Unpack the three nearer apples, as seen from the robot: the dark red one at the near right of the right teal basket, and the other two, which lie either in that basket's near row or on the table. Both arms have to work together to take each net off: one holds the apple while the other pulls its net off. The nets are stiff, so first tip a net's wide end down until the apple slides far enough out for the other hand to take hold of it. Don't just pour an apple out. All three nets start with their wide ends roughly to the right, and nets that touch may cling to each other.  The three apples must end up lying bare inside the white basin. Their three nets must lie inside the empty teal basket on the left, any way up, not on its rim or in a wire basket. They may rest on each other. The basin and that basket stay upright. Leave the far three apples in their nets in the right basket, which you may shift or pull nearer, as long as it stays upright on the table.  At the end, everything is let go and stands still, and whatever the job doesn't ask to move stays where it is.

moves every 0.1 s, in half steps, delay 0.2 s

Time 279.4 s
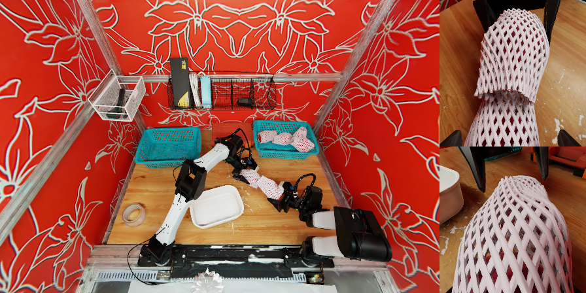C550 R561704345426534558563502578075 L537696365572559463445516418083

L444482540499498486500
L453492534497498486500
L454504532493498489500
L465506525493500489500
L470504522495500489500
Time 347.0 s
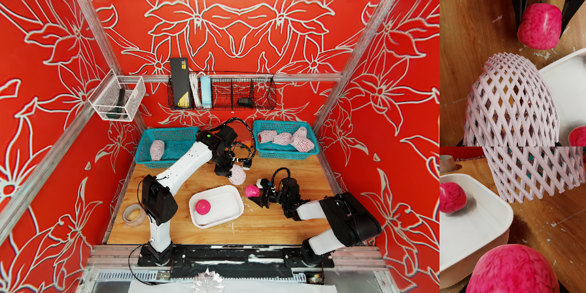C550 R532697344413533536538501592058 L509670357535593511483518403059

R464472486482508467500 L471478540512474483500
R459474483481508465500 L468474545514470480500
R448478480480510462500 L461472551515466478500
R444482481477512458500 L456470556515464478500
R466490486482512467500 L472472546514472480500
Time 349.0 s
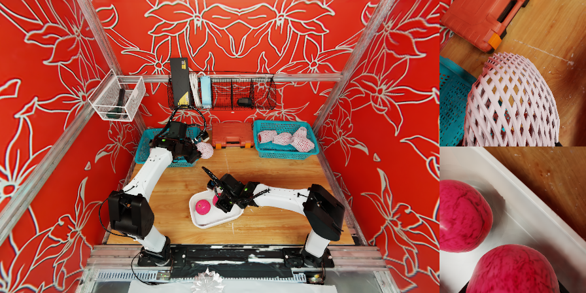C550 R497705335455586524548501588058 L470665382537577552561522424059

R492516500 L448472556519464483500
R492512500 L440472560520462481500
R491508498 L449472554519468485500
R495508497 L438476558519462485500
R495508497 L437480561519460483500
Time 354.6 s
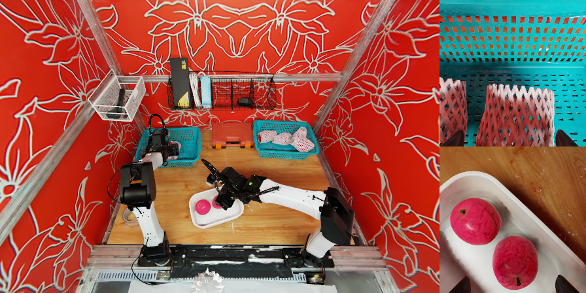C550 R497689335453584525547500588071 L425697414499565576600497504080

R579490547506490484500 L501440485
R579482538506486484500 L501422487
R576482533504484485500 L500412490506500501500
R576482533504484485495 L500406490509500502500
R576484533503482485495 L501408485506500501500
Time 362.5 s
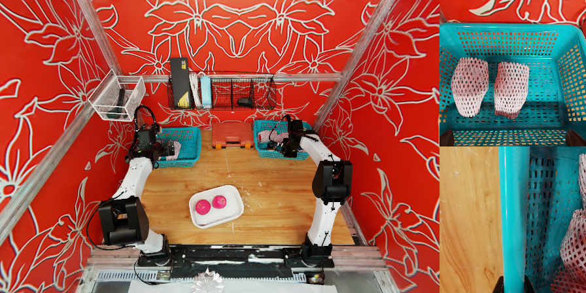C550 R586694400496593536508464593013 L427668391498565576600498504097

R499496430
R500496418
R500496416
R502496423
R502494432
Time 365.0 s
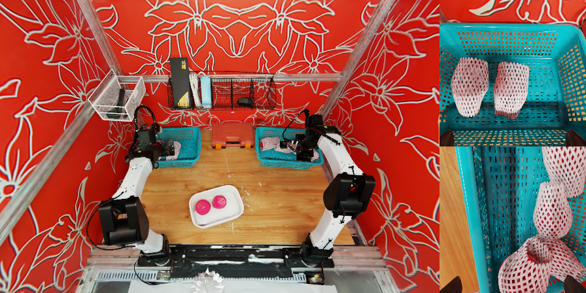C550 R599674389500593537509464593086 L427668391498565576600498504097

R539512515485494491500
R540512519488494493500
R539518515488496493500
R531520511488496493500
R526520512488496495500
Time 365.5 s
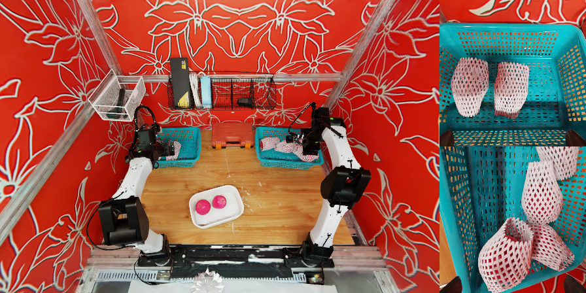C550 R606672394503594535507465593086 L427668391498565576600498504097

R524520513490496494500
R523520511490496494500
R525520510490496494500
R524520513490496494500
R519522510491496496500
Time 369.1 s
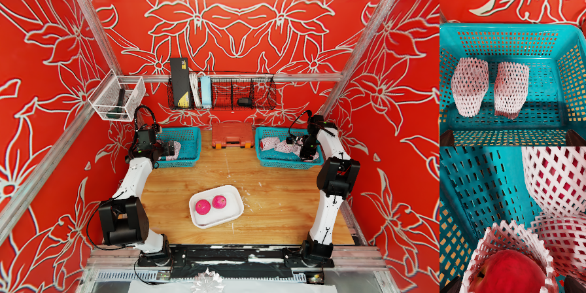C550 R614692399508597524536475590086 L427668391498565576600498504097

R500526502499504502495
R500526500497504503495
R500520502496504501490
R500518500496502501490
R500518500496502501490
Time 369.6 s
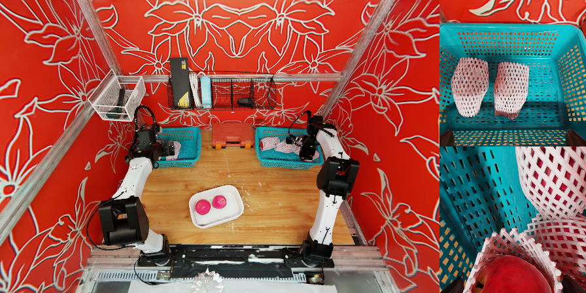C550 R614693400508597525537474589080 L427668391498565576600498504097

R500518498496500501490
R500518498496500501495
R500518498496500501495
R500504498492500492495
R501492498490500484505
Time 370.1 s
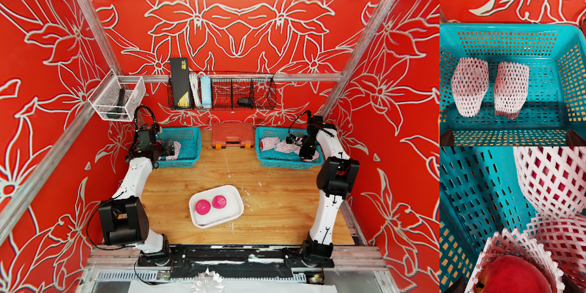C550 R614693400509596525537474589078 L427668391498565576600498504097

R501470498490498478500
R501448494492498475500
R498422490497498478500
R496398491503498479500
R495388489513496478500
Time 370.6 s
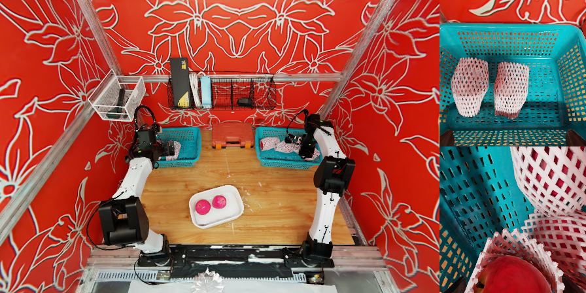C550 R615688402519596522535473590078 L427668391498565576600498504097

R495388487520494479500
R494382485528492479500
R496352491542488477500
R496360499541490482500
R495386505534490486500
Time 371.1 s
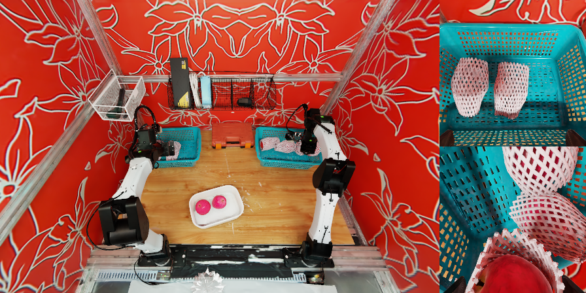C550 R616676400528592528531463588078 L427668391498565576600498504097

R494422508522492490500
R493450504515492492500
R490452500513494493500
R490452500511494493500
R492448500513494495500
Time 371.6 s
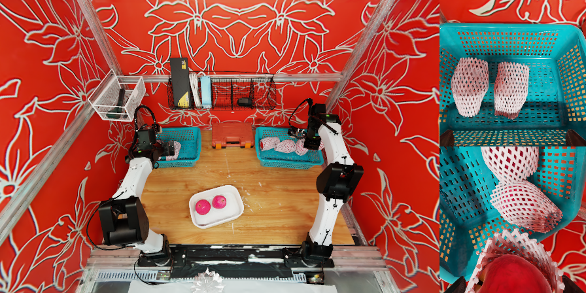C550 R616671401530589535528456585078 L427668391498565576600498504097

R496452499511496495500
R500464500510498498500
R500484502
hold
R500508502
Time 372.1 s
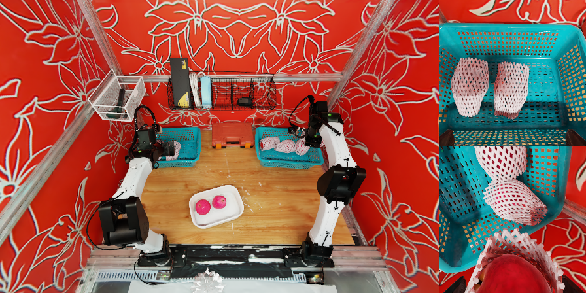C550 R615664400531585541525451583078 L427668391498565576600498504097

R500508502
R500508502
R500508502
R500508502
R500508502
R500508500
R500508500
R500508500
R500508500
R500508500
R500508500
R500506500
R500506500
R487502472494506499500 L523506484504502499500
R475498446492512500500 L548512468506504499500
R464492420487518499500 L564512451508506500500
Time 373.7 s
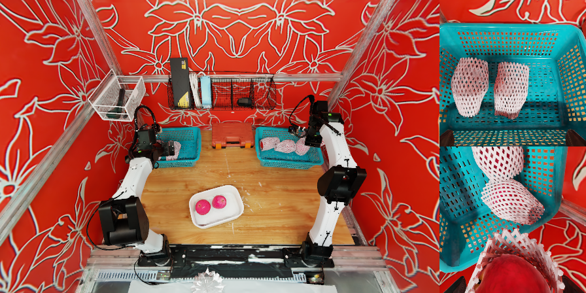C550 R614665400532586540525452584078 L428670390499565576600498504097

R470470427493516498500 L553490464512504499500
R471456423500520498500 L548478470516500498496
R471462414498526499500 L550484467516498498500
R465478399491528498500 L561496454514498499500
R473480422493524498500 L547494466512500497500
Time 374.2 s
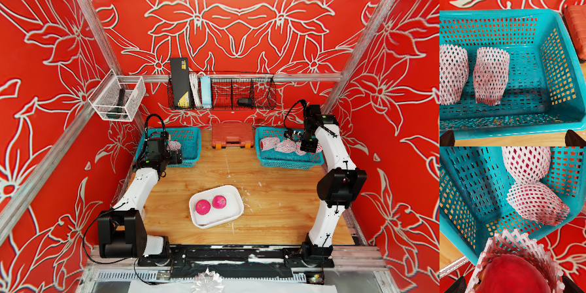C550 R608665389534589532531457585078 L440673382502563578600498499094

R471496425492526500500 L542490469514498497495
R472508427492530502500 L546490468516496498495
R462518419491532504500 L557498455514498499494
R471506433495526503500 L545492466512498497500
R472510443495528505500 L536490471514494497491
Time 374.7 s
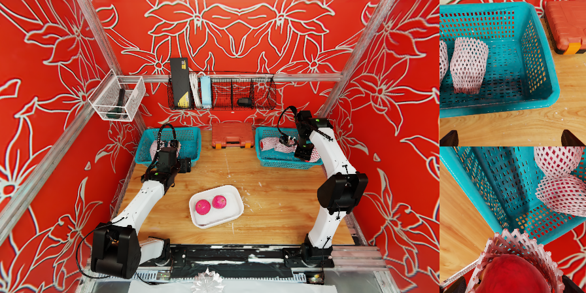C550 R599669378535591521543465583078 L453675373507559580600499493088

R471518447494530510500 L541494467514494497493
R462532444491532513500 L555500456514496497500
R465522451493526512500 L541496467512496497500
R464522455493526514500 L536494469514492497495
R463524458492526516500 L539496466514492497495
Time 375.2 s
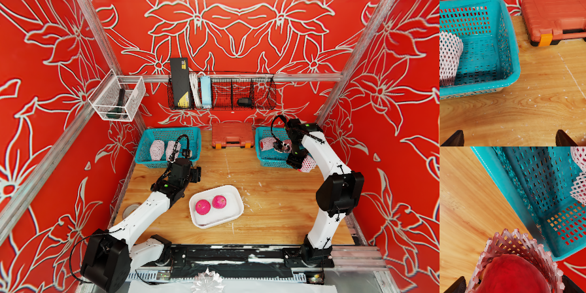C550 R591677370532594510557472577078 L467677364510555583599499488079

R456532453488528517500 L551500457514494497495
R463522460489522515500 L536496469511494495500
R463522460487522515500 L532494472513492495491
R463526458486524518500 L538498468513492495492
R458532453482526521500 L551502457513494495495
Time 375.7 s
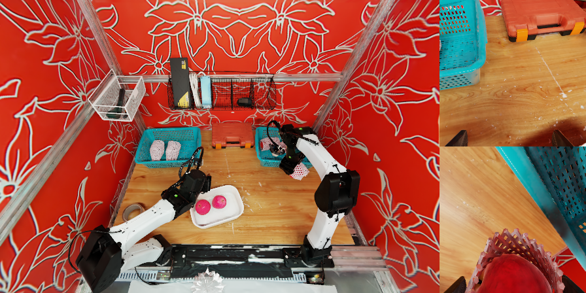C550 R585682367525597504568480570078 L476679357513551585599500486070

R465526459483520516500 L536502469509494496500
R463520460484520518500 L530506472509490496495
R461520460482520519500 L536508469510490498495
R456524453479522522500 L552514459512494497495
R463518460481518517500 L536510469510494498500
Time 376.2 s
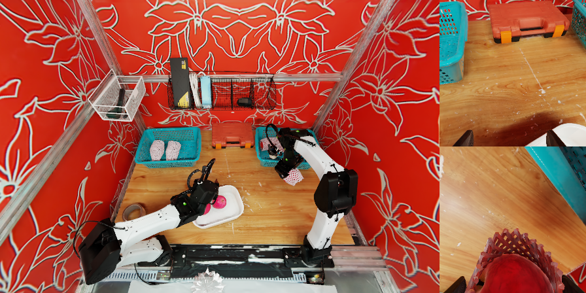C550 R579687362512599496578493562078 L490681348517546587598499481061

R463516458480518519500 L530506472510490498491
R460512456479518522500 L538502468512492497492
R458512453477520524500 L552506461512494497500
R465508457480516519500 L542494471511494495500
R464506455478516520500 L544486477512492491495
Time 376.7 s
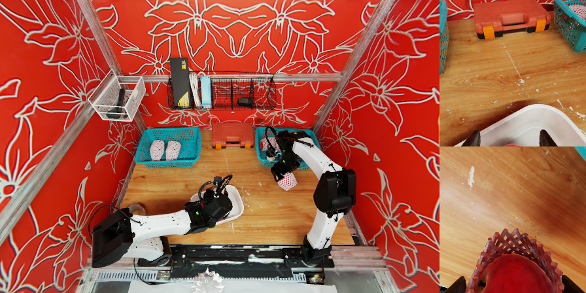C550 R573690358500599490584505555078 L500686339519544588597502478052

R462502456479518524500 L551484473514492490495
R460500452478518526500 L563492462515494492500
R467496457480516521500 L546492470511496493500
R468490461481516523500 L543492473511494493500
R468486461481516525500 L547494472513494493500
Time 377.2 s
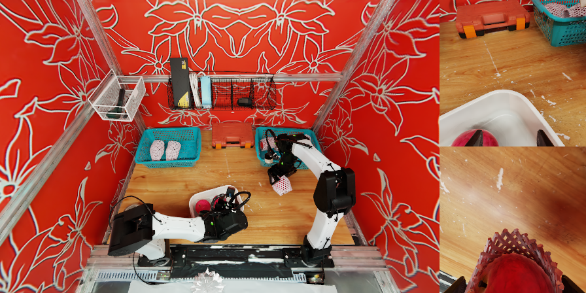C550 R567692354487597482586521546078 L512688331523539589597503474048

R465486457480518529500 L561500464513496493500
R472484462483514523500 L546500470511496495500
R475480465483516525500 L543500473511494493500
R474476469486516528500 L548504470513494493500
R473476465483518531500 L560512461513496495500
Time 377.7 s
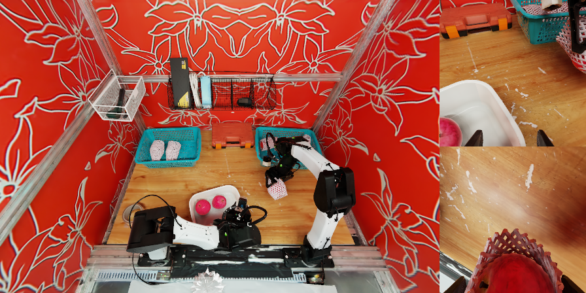C550 R561693350473593476585535539078 L522690324525535590596502473048

R476476471488516526500 L544508469511498495500
R477472475488516528500 L540510472511496493500
R475472475489516530500 L542514471513496493500
R475472475488518534500 L559524463513498495500
R480472476490514527500 L542518469511498495500
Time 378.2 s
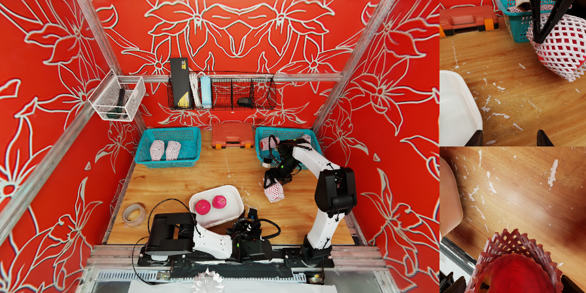C550 R558693347458586472582549529078 L533695317527530592596501471048

R481472480491514529500 L542516471511498495500
R481474482489514531500 L544518471513496493500
R481476482488516534500 L555528466513498493500
R484476483491512529500 L540524470511498495500
R482484484490516535500 L519506485510496498500
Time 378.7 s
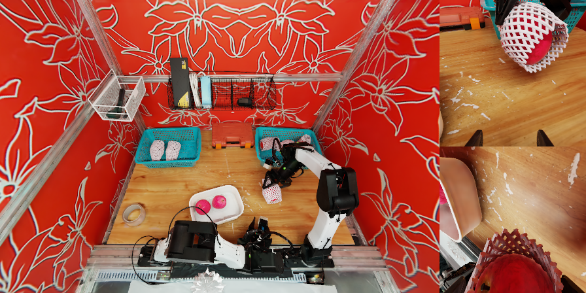C550 R556693345444577471576562518078 L545702310531525592595500468048

R482490484490518544500 L504492499508494498500
R486500485488524550500 L499488502506494499500
R487502491490526552500 L497492503506494501500
R487508497492528551500 L497494503505496503500
R487510499493526549500 L497494503505496503500
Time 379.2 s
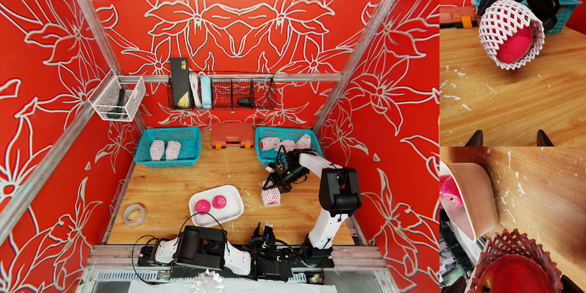C550 R555696342426562475563577506078 L548704307532523592595498468048

R488506501496522542500 L497496503505496503500
R491500504499520537500 L496500501
R493496504499518531500 L496504501
R494498501497516530500 L496506501
R496498501496516528500 L498504500
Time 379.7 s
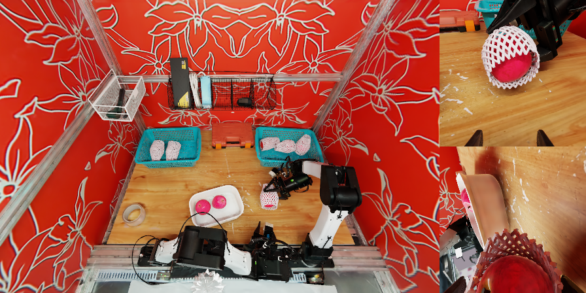C550 R554701342412545484546589497078 L547703308530520593595499470048

R496500501496516526500
R498496499496514524500
R496490501496510519500
R496486501496508515500
R498484499495506512500
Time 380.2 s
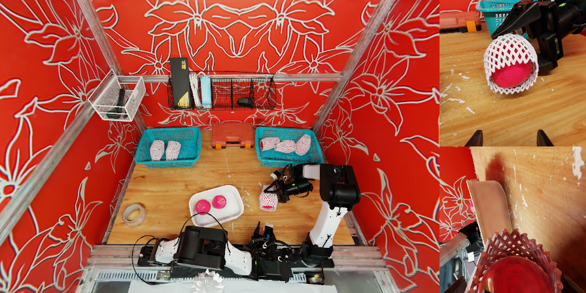C550 R554704342407536489537593495078 L547703308530521593595500470048

R497484497494506510500
R497484497494506510500
R499486494492506508500
R499488494493504506500
R499492496495502503500
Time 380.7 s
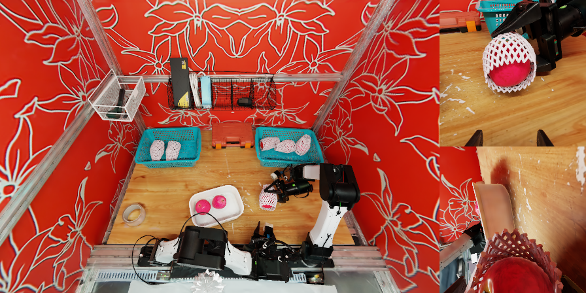C550 R554703342406532492533594493078 L547703308530521593595500470048

R499496496
hold
hold
hold
hold
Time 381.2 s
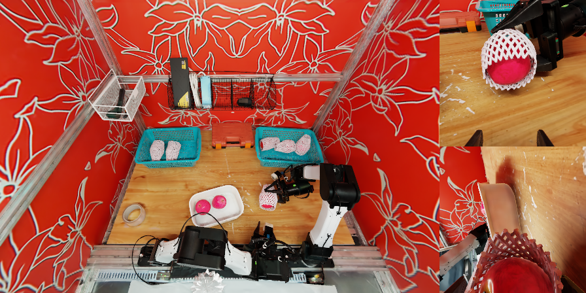C550 R554702342405531492531595491078 L547703308530521593595500470048

R502504500515500501500 L506506515
R504506501527500502500 L511510530
R507504502540502505500 L515516544
R509498510550502504500 L517518552
R505492513544502504500 L513514538
R503488514544500502500 L513512530498506500500
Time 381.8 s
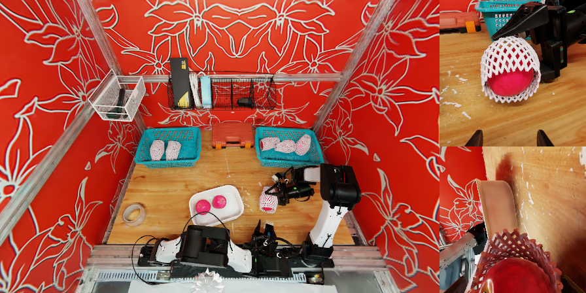C550 R555703339404529496529596501078 L549705314528520594596500472048

R501488512541500500500 L514512523498508500500
R502488510539500501500 L512512526498508500500
R503488512535500500500 L508514523497506503500
R503486512537500501500 L504510516497504503500
R502482508541500500500 L503508505
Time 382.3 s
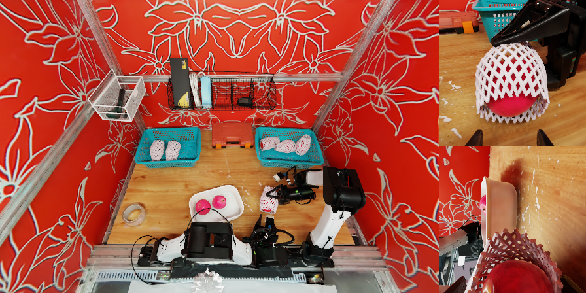C550 R555703339404528500528595516078 L551706318529520594596499471048

R501480506541500500500 L503506503
R501478506543500500500 L503506503
R501478506544500502500 L503506503
R501480506541500500500 L501506504
R502484510533500500500 L500504502
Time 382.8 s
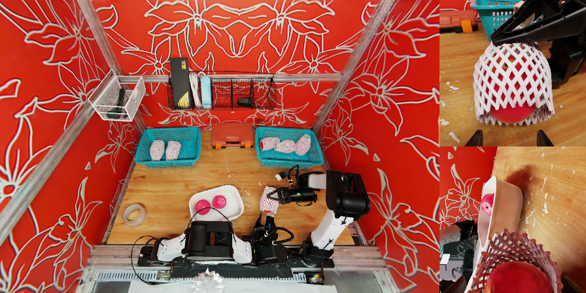C550 R555700337404527505527591532078 L551707318530521593595500469048

R503488514525500500500
R503492514518500500500
R501492512515500501500
R501494512512502499500
R501494512512502499500
